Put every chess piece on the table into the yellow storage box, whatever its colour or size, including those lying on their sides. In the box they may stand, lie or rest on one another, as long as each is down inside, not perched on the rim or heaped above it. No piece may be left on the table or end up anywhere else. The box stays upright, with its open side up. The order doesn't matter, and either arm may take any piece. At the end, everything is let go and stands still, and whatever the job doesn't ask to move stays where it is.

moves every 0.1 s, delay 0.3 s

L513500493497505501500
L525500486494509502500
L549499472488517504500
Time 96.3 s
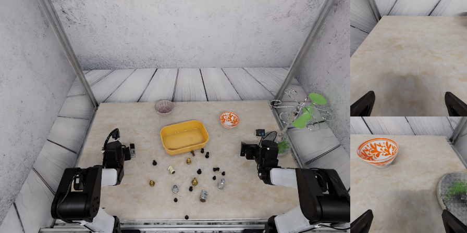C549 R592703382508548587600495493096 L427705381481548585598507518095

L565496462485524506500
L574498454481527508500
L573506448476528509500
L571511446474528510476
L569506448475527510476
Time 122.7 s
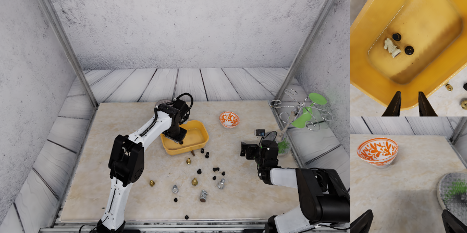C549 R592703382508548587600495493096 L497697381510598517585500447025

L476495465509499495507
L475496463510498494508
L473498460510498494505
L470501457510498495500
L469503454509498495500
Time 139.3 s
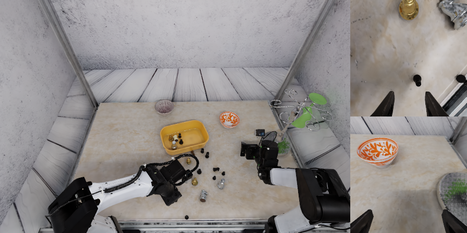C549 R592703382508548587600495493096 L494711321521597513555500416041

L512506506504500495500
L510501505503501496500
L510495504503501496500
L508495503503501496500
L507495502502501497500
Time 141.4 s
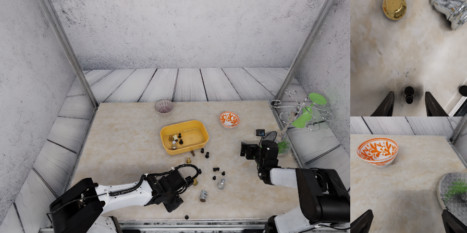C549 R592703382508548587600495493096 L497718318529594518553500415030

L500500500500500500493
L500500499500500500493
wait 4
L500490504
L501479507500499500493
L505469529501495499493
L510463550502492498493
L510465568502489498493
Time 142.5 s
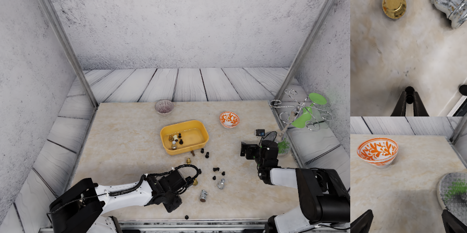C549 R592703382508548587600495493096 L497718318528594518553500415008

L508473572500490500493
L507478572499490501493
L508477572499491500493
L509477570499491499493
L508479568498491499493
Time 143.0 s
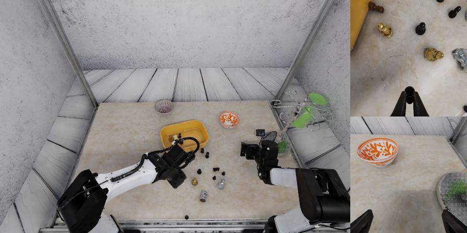C549 R592703382508548587600495493096 L501704338528592526563502423008

L508488568498491499493
L507497569497490499493
L507515569497489499493
L506529570497488499493
L505541561497489498493
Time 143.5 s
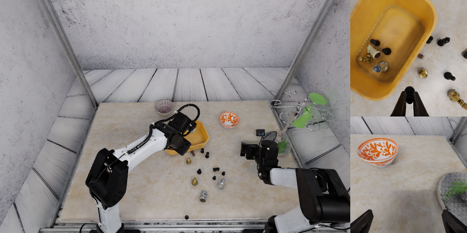C549 R592703382508548587600495493096 L506692372526590534575504434008

L504546553498490498493
L501547534499493498493
L501543523500495498493
L501536514501497498493
L500534511501498498493
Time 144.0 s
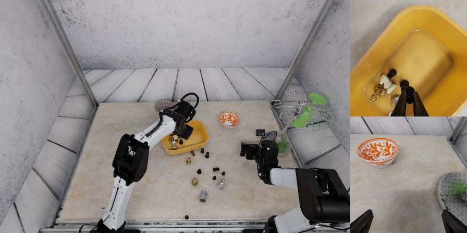C549 R592703382508548587600495493096 L509702395522591535582502443008

L499529508
L498523508
L498516508
L498514507
L497515506
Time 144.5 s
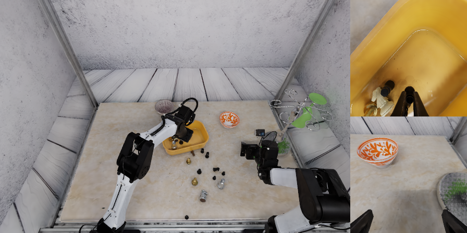C549 R592703382508548587600495493096 L510713398522591536584501445008

L496515505
L496514504
L497509503
L499504501
hold
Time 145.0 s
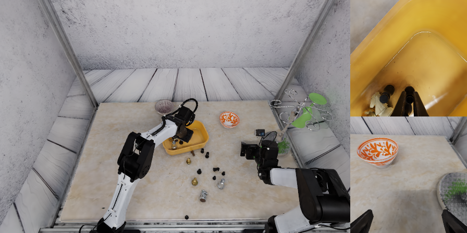C549 R592703382508548587600495493096 L510715399522590537584501446008

hold
hold
hold
L500499498500500500514
L500498499500500500511
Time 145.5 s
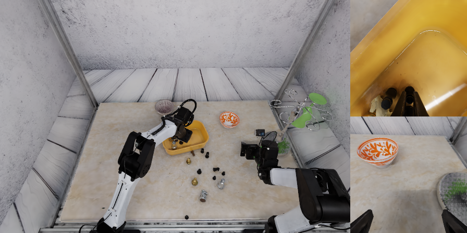C549 R592703382508548587600495493096 L509717400522591536585501447008

L501486499500500500509
L501473500
L502454497
L503436495501501499500
L505431474500504500500
L506429453499507501500
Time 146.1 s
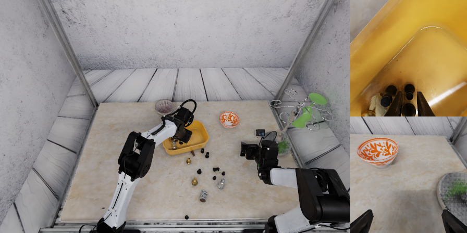C549 R592703382508548587600495493096 L509716400521591535585501447019

L507439431497510502507
L511451418496513503507
L510474421495513504509
L507491430495511504506
L502515452497508503505
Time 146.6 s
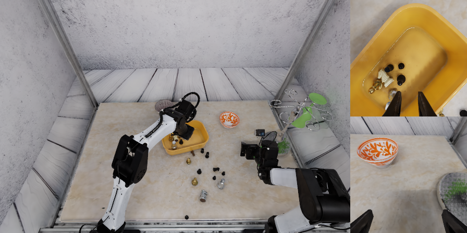C549 R592703382508548587600495493096 L510699392521592533583501444022

L500530469499505501500
L502529487502502499500
L506519499505501496500
L510500506507501494500
L510492507506501495500
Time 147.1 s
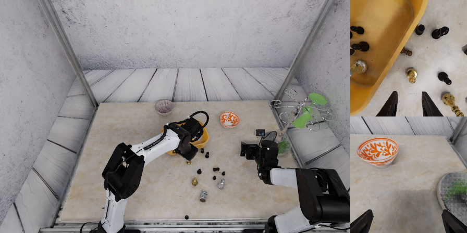C549 R592703382508548587600495493096 L511705364517596520574501433032

L508488505505501496500
L506488503504501497500
L504489501503500498500
L503489500
L502490499
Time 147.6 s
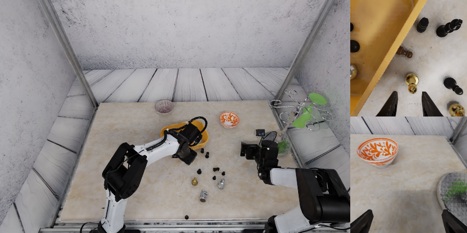C549 R592703382508548587600495493096 L512710364520595523574501433032

L502490499
L502491499
L501493500
L500497500
hold
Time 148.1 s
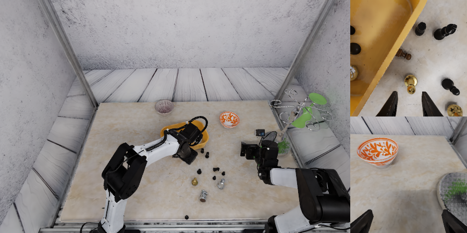C549 R592703382508548587600495493096 L513710364521595524574500433032

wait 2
L500509500
L501518499
L501523500
L501527500
L501522502
L502519502
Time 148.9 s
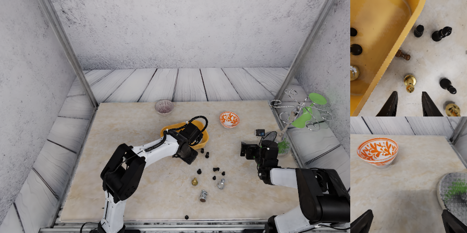C549 R592703382508548587600495493096 L513709364522594525574500433032

L501517501
L500517500
L499518499
L499518499498500502500
L498516499498500502500
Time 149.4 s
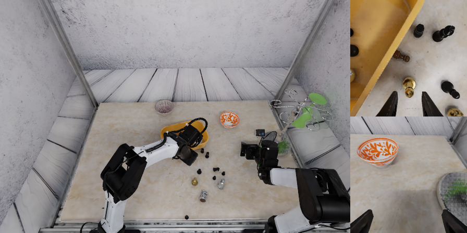C549 R592703382508548587600495493096 L514711364524593527574500433032

L499510499
L500503500
hold
hold
hold
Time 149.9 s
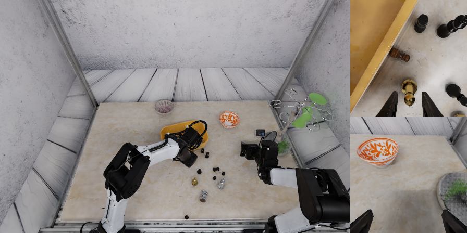C549 R592703382508548587600495493096 L513715364522594525574500433032

hold
L500500500500500500468
L500500500500500500468
L500500500500500500488
L500500500500500500489
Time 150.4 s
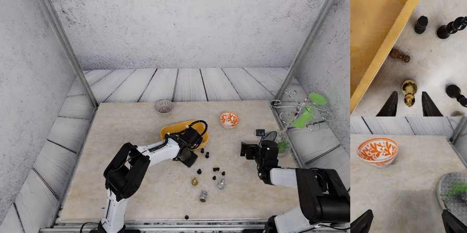C549 R592703382508548587600495493096 L513715364522594525574500433032

L500500500500500500489
L500500500500500500489
L500486501
L499472502
L499445509502499501490
L499421515504499500490
L496421523506498500490
L490434524506497501490
L480468539507494504490
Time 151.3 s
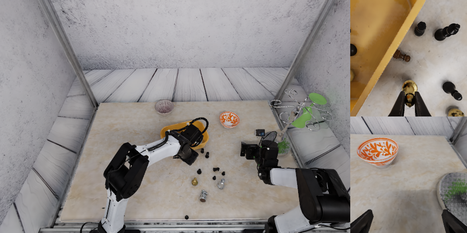C549 R592703382508548587600495493096 L513711365521595524574501433012

L476494557510492505490
L476516574513491506490
L479525583515491506490
L487524574516493504490
L493518564516495501490
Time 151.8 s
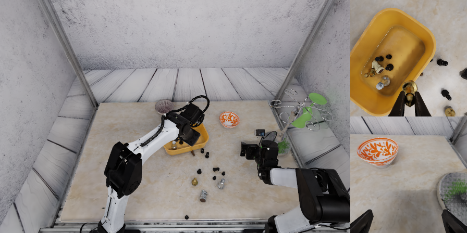C549 R592703382508548587600495493096 L514690381520590538579508439012

L497519542513497500490
L500524528511499499490
L500524518508500499490
L498525512505500499490
L498515511504500499490
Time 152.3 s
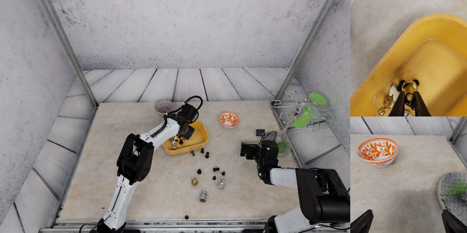C549 R592703382508548587600495493096 L509706402511587549583519447012

L498505510504500499490
L497499510504500499490
L496500507
L495501506
L495500506
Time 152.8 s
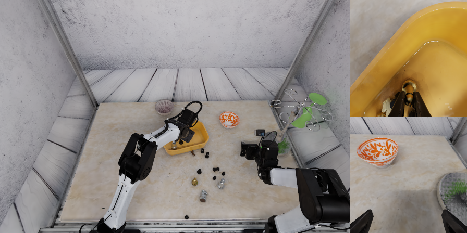C549 R592703382508548587600495493096 L510714403512585552583520448012

L495500505
L495500504
L497501502
hold
hold
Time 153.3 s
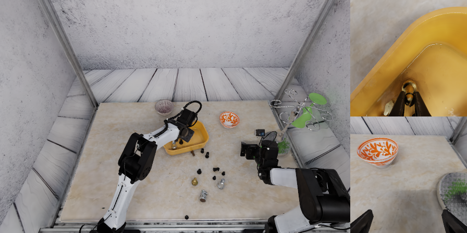C549 R592703382508548587600495493096 L509713405513583554583521448012

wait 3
L501500499499500500514
L501499499499500500510
L501486499499500500508
L501472499
L501453495
